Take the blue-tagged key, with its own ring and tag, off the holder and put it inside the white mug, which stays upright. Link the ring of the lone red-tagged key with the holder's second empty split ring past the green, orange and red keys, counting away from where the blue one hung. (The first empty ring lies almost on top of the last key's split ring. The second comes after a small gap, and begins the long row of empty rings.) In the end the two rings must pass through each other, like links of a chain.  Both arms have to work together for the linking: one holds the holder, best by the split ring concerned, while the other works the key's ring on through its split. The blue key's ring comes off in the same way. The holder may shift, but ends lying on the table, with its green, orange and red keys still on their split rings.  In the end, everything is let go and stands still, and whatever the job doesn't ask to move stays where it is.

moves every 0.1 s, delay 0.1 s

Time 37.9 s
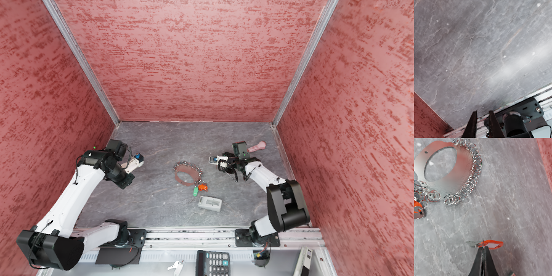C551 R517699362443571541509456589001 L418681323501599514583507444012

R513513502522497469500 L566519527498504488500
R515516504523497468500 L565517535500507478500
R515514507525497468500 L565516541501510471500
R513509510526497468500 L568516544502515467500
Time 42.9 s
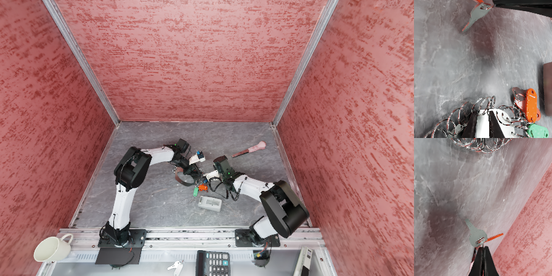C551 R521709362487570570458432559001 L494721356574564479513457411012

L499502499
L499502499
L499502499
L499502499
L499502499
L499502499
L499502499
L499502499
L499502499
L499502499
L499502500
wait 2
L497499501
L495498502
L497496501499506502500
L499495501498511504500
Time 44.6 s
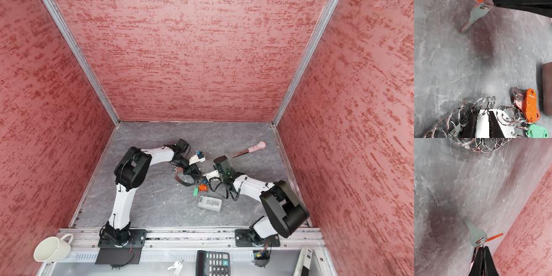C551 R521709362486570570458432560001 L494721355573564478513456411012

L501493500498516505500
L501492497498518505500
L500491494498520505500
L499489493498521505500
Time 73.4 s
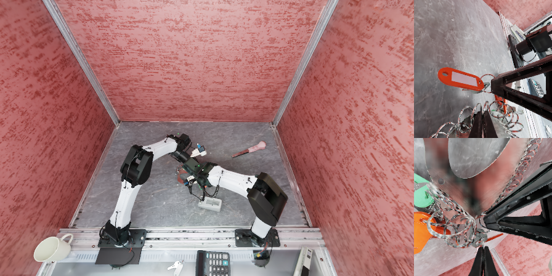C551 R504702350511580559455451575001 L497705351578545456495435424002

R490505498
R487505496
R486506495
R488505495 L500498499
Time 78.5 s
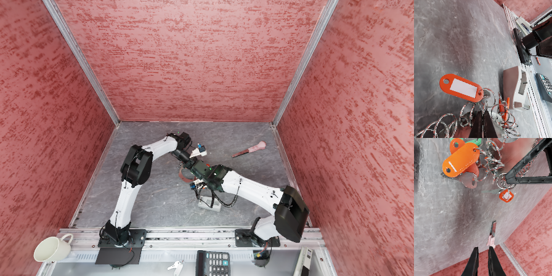C551 R516691339510583555464452580011 L496706353574552458495442419002

R561491501504518492500 L491530497511508513499
R558492501504518492500 L491529498510508513499
R546493500504514492500 L492525498508506511499
R542492501504513492500 L492524499506505510499
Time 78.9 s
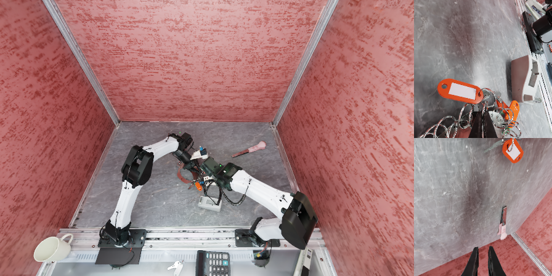C551 R527691340518583552475453584011 L495710352568561459494449414002

R541492501504512492500 L493525498504505509499
R542492502504512492500 L493524498504504508499
R540492501504511492500 L494524498503504508499
R535493500504509492500 L494524498503504507499
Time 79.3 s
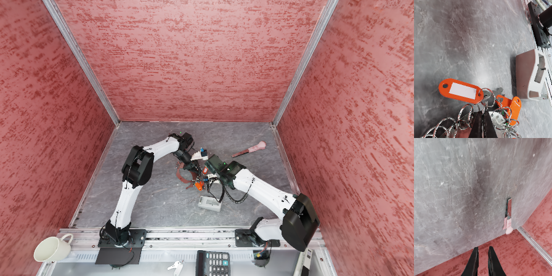C551 R532690341522584550481453586011 L494711352565565460494453412002

R530493499504508492500 L494526498502503507499
R527493498504506492500 L495528498501503506499
R526493498504506492500 L495530498501503506499
R526493498504506491500 L495531497500503506499
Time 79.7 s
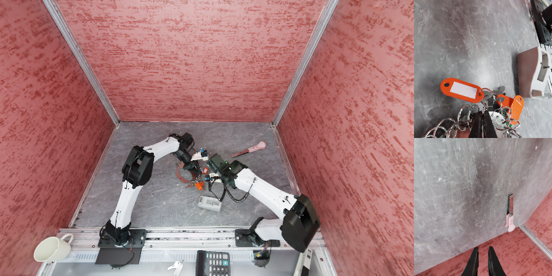C551 R534690341523584550484453587011 L494712353564567461494454411002

R526493498504506492500 L494533496500502506499
R523492499504505492500 L494533495499502506499
R517493501504503493500 L493532495499502507499
R510495502503502494500 L493529495498502507499
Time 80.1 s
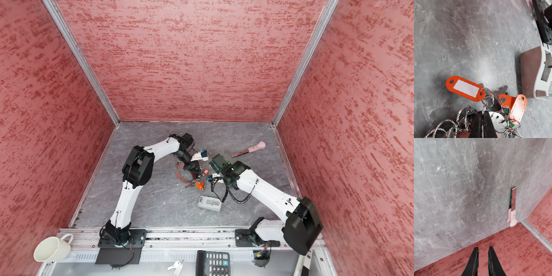C551 R539689340528582550485452587011 L495713353564567462493456411002

R506498502502501496500 L493529494498502507499
R503499502 L493529494498502507499
L493529494498502507499
L494526494498502506499
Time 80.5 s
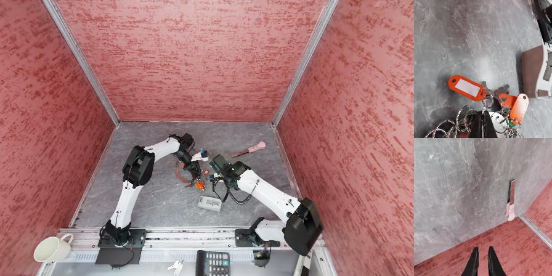C551 R541688341532580552484451586011 L494715353563568462493456411002

L494520495498502505499
L495515496498501503500
L495512496497500502500
L496508497497500502500
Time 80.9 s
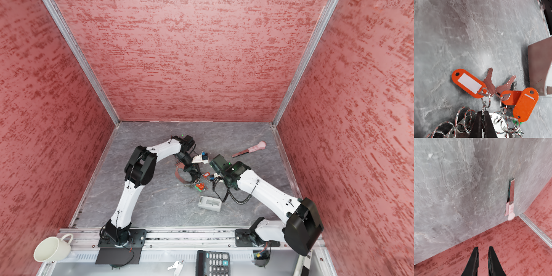C551 R541688341532579552484451586011 L494719352560570461493456411002

L498504499
L499501499
hold
hold
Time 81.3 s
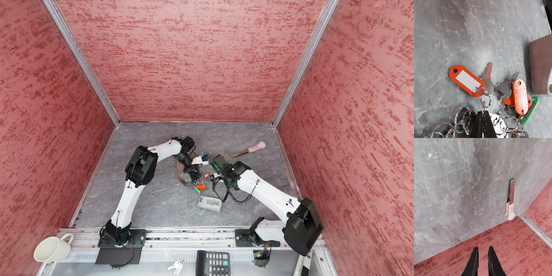C551 R541688341532579552484451586011 L493720352559570460493455411001

hold
hold
hold
L499499499499499500514
L499500499499499500511
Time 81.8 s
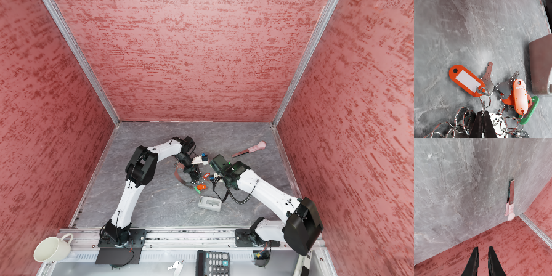C551 R541688341532579552484451586011 L493720351559570459493454411002

L499500500500499500508
L500502503503500501500
L500502503503500501500
L499502503
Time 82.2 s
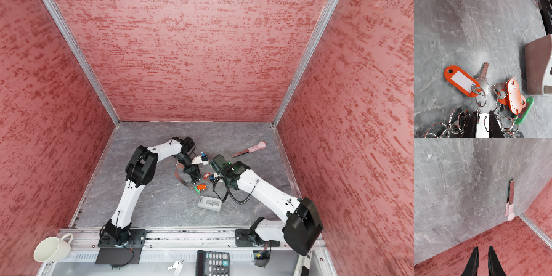C551 R541688341532579552484451585011 L493720350560568458493452413012

L498501504
L497500505
L494495507
L490489510
L480478509
L472468509503500501500
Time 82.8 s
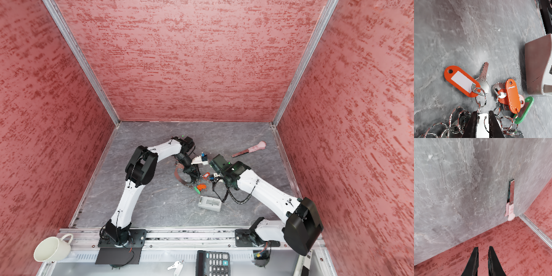C551 R541689341532580552484451586011 L492719351559569457493452413012

L466456505503500499500
L466443500504501497500
L478444498506502495500
L490453497506503495500
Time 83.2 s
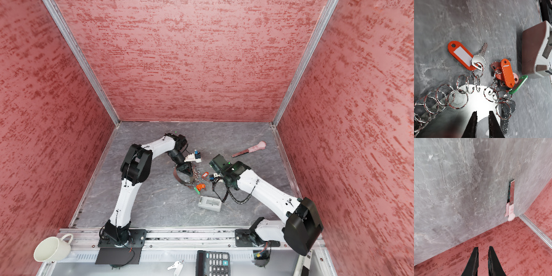C551 R541689341532580552484451586011 L481714352557570457498450414012

L498467496505503495500
L500476497504502496500
L501477499504502496500
L502477499505502496500
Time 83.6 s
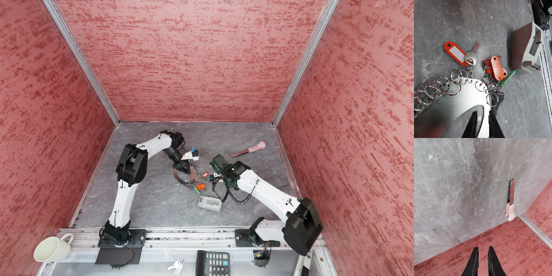C551 R541689341532580552484451586011 L480711351557570457496450413012

L503477500505501496500
L503480502504501496500
L502488502502500497500
L502497501
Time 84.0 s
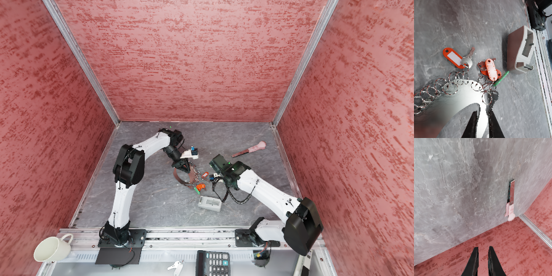C551 R541689341532580552484451586011 L480706351558570459494454412012

L503501501
L503501501
L502501501
L502501501
L502501501
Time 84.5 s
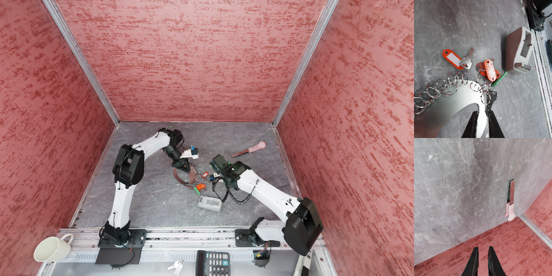C551 R541689341532580552484451586011 L480705351559570459493454412012

L502501501
L501502502
L501502502
L500502501
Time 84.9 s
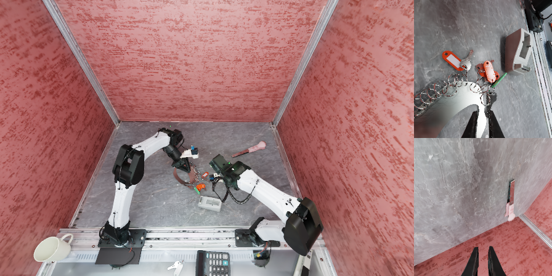C551 R541689341532580552484451586011 L480705351559569459493454412012

L500503501
L500503500
L500503500
L500503500
L500503500
L499503500
L500502500
hold
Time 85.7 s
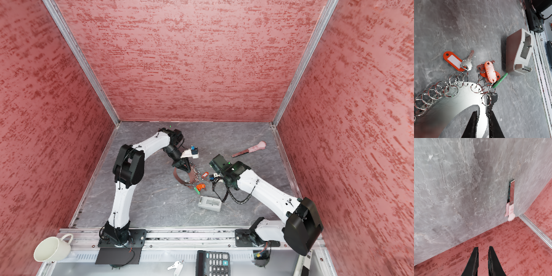C551 R541689341532580552484451586011 L480705351559569459493454411012

hold
hold
hold
hold
